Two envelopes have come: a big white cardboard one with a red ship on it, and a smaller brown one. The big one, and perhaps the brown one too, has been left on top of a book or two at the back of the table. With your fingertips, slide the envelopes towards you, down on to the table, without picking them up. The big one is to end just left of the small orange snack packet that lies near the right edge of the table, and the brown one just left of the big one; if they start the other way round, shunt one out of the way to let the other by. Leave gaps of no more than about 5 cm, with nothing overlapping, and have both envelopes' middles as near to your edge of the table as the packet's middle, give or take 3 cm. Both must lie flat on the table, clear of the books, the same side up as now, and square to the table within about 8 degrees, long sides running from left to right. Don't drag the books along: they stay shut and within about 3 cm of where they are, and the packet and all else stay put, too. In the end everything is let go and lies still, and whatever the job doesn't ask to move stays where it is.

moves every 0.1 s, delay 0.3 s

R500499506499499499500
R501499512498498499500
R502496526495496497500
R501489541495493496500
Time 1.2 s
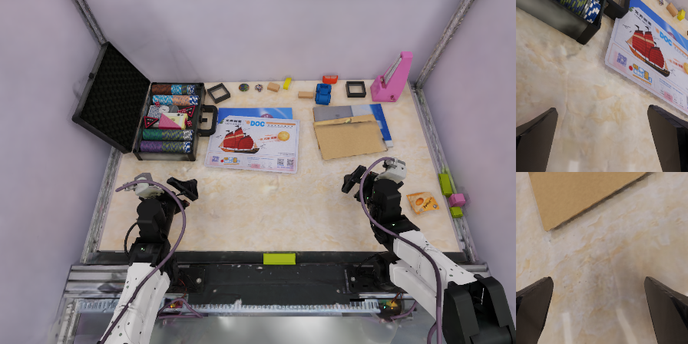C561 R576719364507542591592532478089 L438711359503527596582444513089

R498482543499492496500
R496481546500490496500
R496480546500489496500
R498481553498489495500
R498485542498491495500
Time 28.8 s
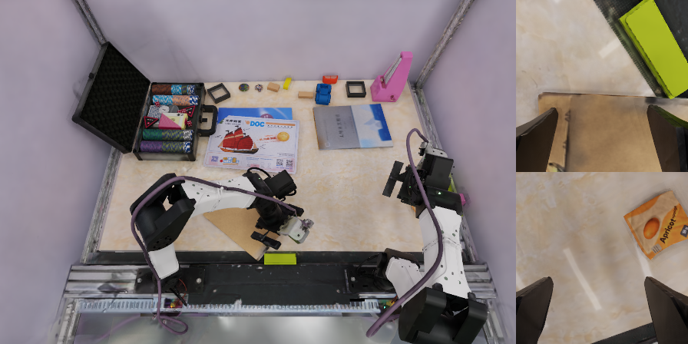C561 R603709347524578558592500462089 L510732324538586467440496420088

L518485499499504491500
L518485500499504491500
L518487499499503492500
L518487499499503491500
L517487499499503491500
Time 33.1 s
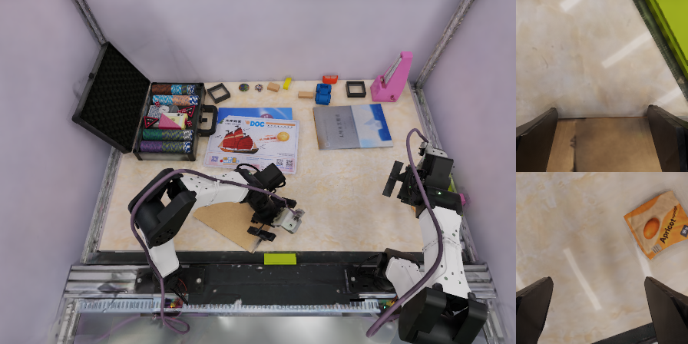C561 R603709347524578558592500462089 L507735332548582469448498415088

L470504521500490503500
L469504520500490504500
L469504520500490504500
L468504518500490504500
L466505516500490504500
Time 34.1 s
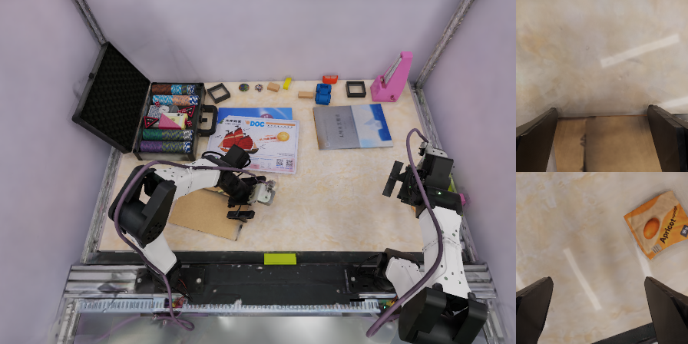C561 R603709347524578558592500462089 L489734349556581483473498404088

L463505510499491505500
L463505508499491505500
L462506506498491505500
L461507505498491506500
L462506505498492505500
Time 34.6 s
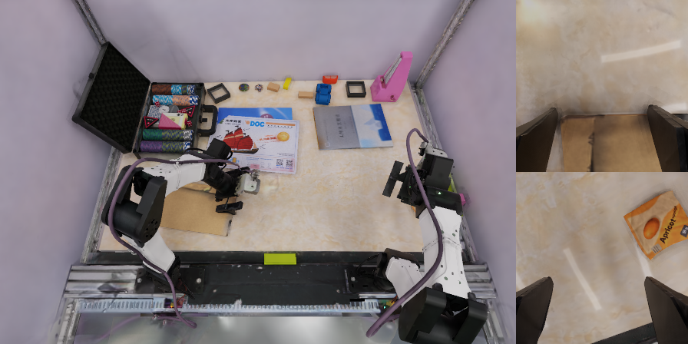C561 R603709347524578558592500462089 L477734356558581492488499401088

L462505504499494505500
L461505502500496505500
L461504499500499505500
L462504496500501505500
L464504495499502505500
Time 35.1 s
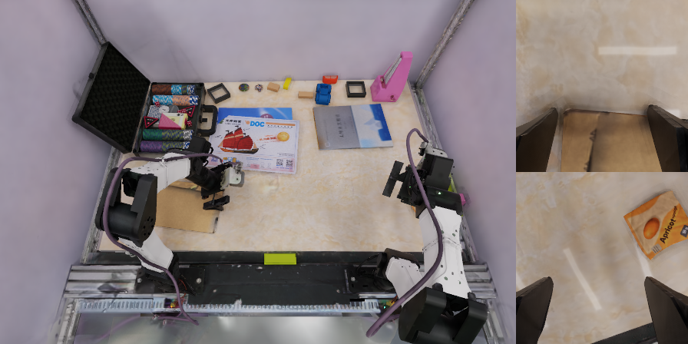C561 R603709347524578558592500462089 L465735360557582498499499400088

L466505493498503504500
L470505492498503504500
L475504493498504504500
L484499493500504503500
L490493494502503502500
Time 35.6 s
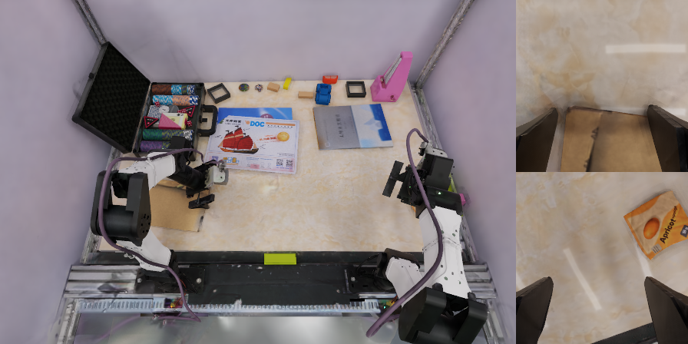C561 R603709347524578558592500462089 L453735360556583501501500400088

L494482494506502501500
L496474494510501500500
L499467497511499498500
L501464502511496497500
L506471515503491495500
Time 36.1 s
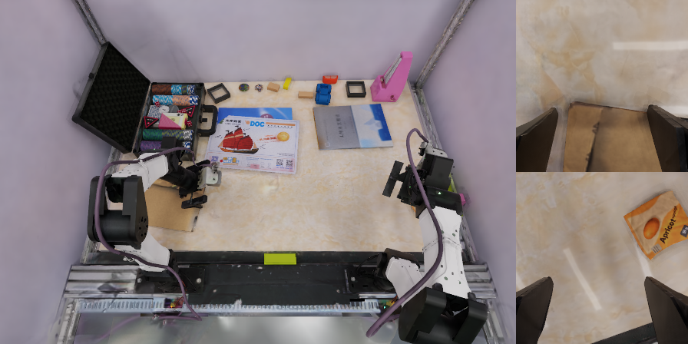C561 R603709347524578558592500462089 L451730361556582506499508400088

L511477525496486494500
L513482532492483494500
L516485539490480494500
L518489541489479495500
L516493539490480496500
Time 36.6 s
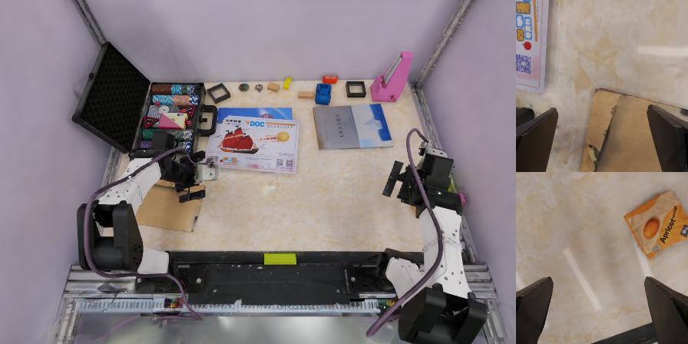C561 R603709347524578558592500462089 L452718366557579520509518402088

L514495544491478497500
L512496546492476498500
L511497545493478499500
L512498549495477499500
L512500550497476499500
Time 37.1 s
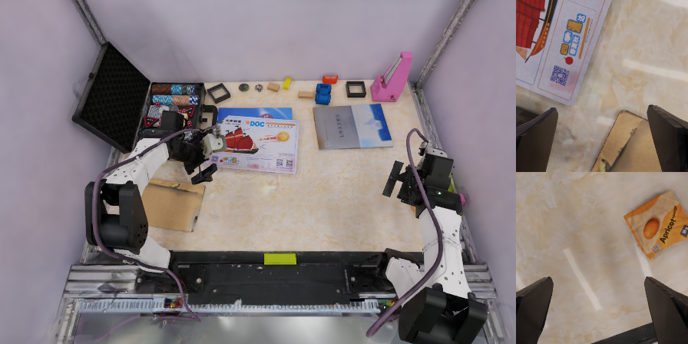C561 R603709347524578558592500462089 L458714379558578524530506405088

L511500547499477499500
L511501550501476499500
L512500553502475499500
L511499552503477499500
L512500555504476498500
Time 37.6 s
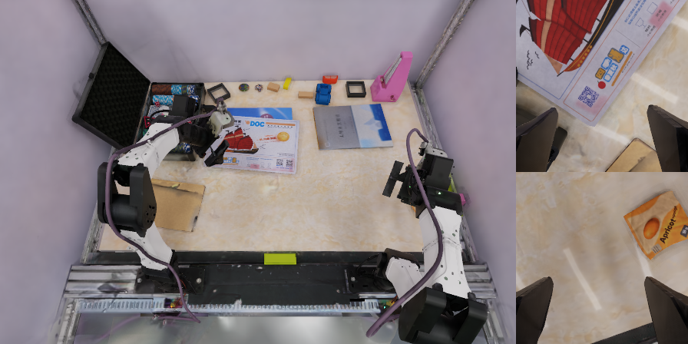C561 R603709347524578558592500462089 L464713392553578532551500414088

L512502556504475498500
L511501553504476499500
L512502556505475499500
L512503556505474499500
L510502553505476499500
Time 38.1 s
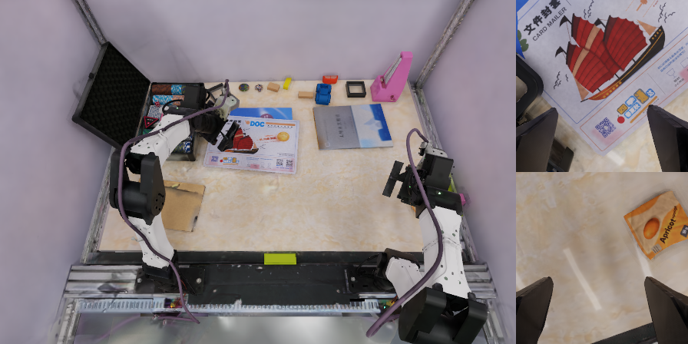C561 R603709347524578558592500462089 L469713408546577545571499429088

L511504555506475498500
L511506555506474498500
L510505551506476499500
L511508553506475499500
L511510552507475499500
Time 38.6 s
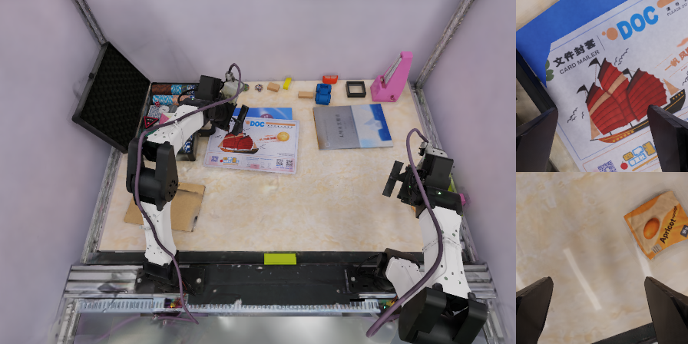C561 R603709347524578558592500462089 L474715422535575556585499448088

L509510549507476499500
L508517546507476499500
L507520542507477499500
L505518538508479499500
L503521530506483500500
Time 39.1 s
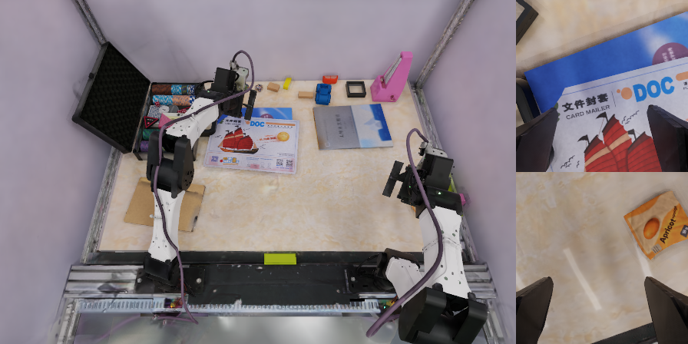C561 R603709347524578558592500462089 L480718438523571566595499468088

L501519523506487500500
L500515522506489500500
L499510519506491500500
L500508517505493501500
L501508515505494501500
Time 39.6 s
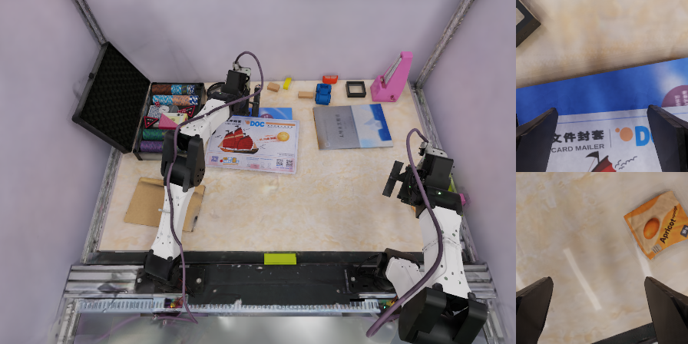C561 R603709347524578558592500462089 L482727444513571569598499483088

L501508514505495501500
L500510512504495501500
L501511512504496501500
L501513512503496502500
L501513512503496502500
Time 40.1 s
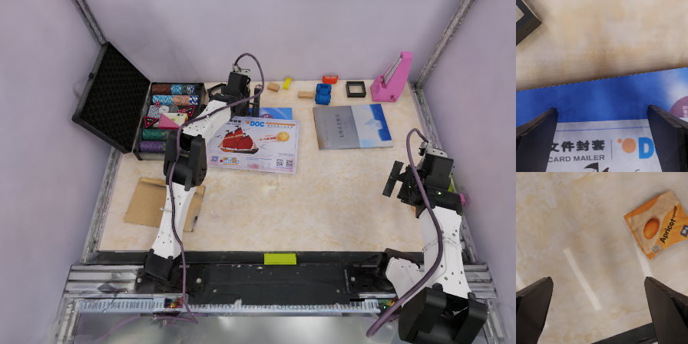C561 R603709347524578558592500462089 L482729446512571570599499485088

L500510512504496501500
L500509510503496501500
L499509509503496501500
L499509509503496501500
L499509509503496501500
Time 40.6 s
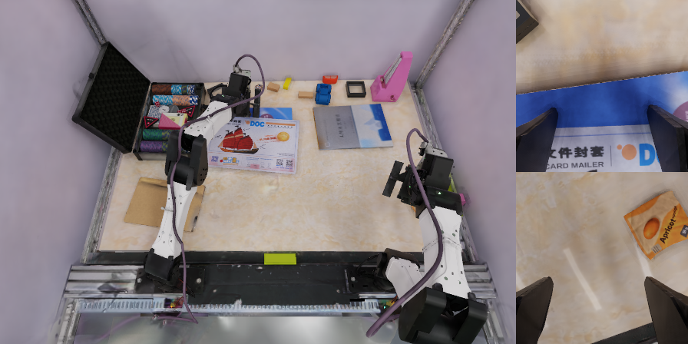C561 R603709347524578558592500462089 L482730446511571570599499485088

L499509509503496501500
L499509508503497501500
L499509505502498501500
L499509502
L499509499
L499509497
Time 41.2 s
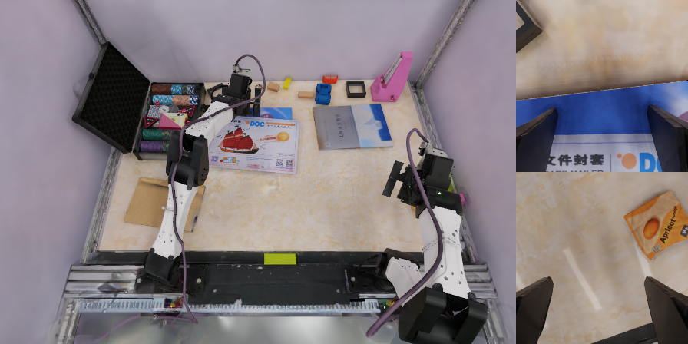C561 R603709347524578558592500462089 L482730449509568573599500488088

L499509496497500501500
L499509496497500501500
L499508496497500501500
L499508495497500501500
L499508495497500501500
L499508495497500501500
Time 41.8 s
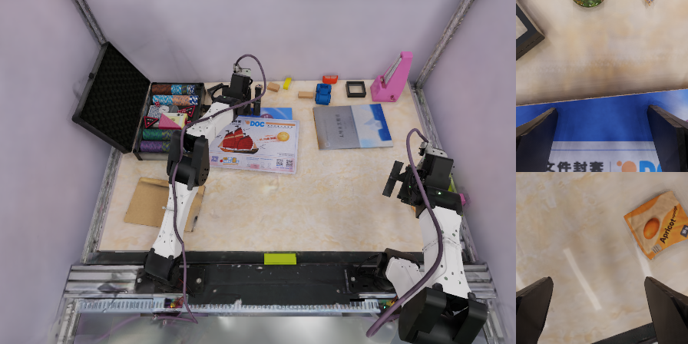C561 R603709347524578558592500462089 L482730450508566574599500489088

L499508495497500501500
L499508493496500501500
L499507491496500501500
L498507485494500501500
L497508478492500501500
L495508470490498501500
L493508463488496500500
L491507456486494501500
L490507452485493500500
L490507450485492501500
L490507448485492501500
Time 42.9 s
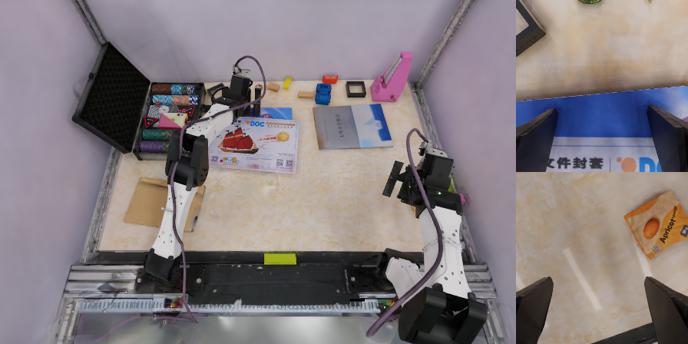C561 R603709347524578558592500462089 L482730447507566574600499491088

L490507448485492501500
L490507447485492501500
L490507447485492501500
L490506447486492501500
L491506447486492501500
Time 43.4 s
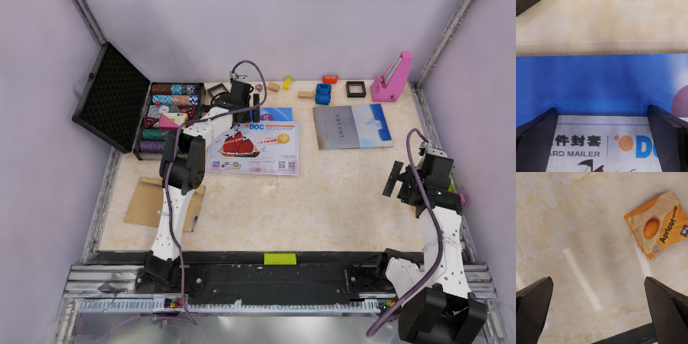C561 R603709347524578558592500462089 L480730438502570571600498499088

L491506446486492501500
L492506447487493501500
L492506446487493501500
L492506445487493501500
L493505446488493501500
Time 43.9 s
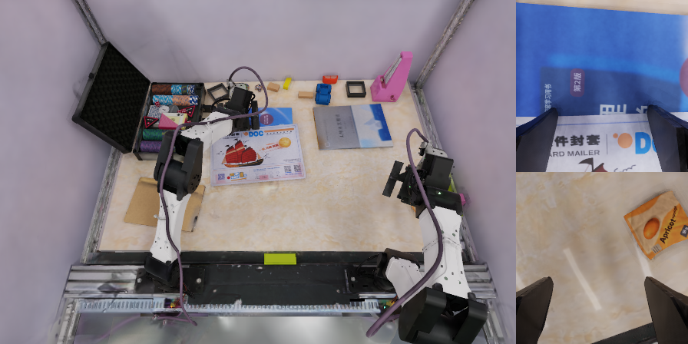C561 R603709347524578558592500462089 L479730428497574568600498507088

L493505445488493501500
L494505446489493501500
L495505448489494501500
L495505450489495501500
L497505452489497501500
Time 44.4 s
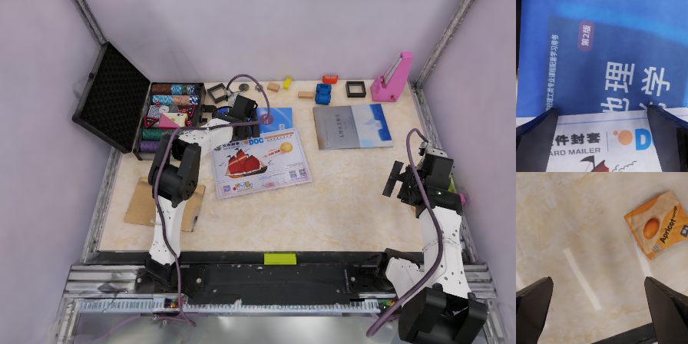C561 R603709347524578558592500462089 L479730416492576565599498516088

L497505453489499502500
L499504453489501502500
L501504453489502502500
L502506454489503502500
L503508455489504502500
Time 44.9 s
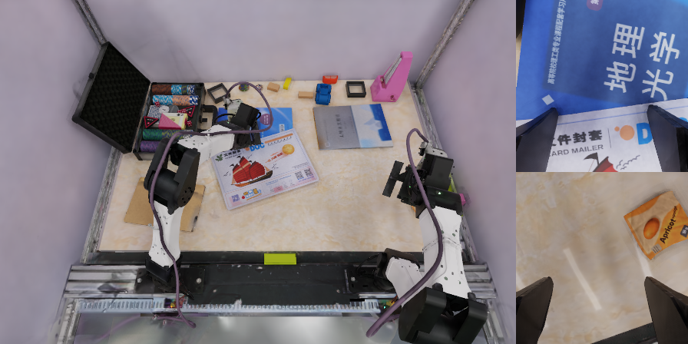C561 R603709347524578558592500462089 L479730408489577563598498521088

L503513456488505501500
L503517457487506501500
L504518456486506501500
L505520453486507502500
L507520447485508502500
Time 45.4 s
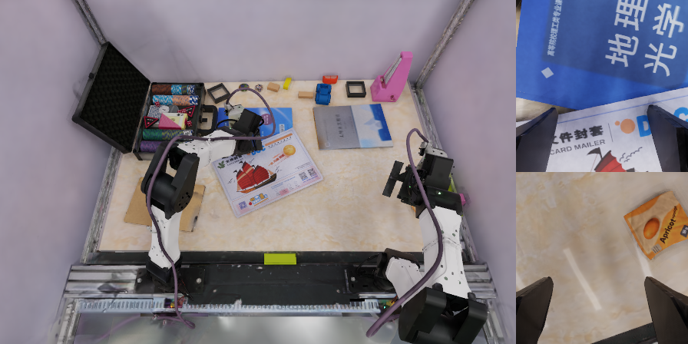C561 R603709347524578558592500462089 L480730404488577563598497522088

L508520443484509502500
L507519446483509502500
L506519447483509502500
L504518448483508502500
L504519447482509502500
